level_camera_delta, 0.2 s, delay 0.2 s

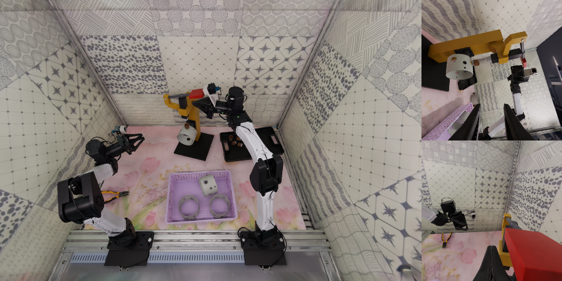R -66 464 592, -98 -4 19, 19 -12 97, 0. L -345 615 517, 82 -7 56, 5 -98 -19, 32. Camera 895, 0 78 63, 100 -1 0

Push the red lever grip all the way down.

R510503513500501503500 L500500500500500500501
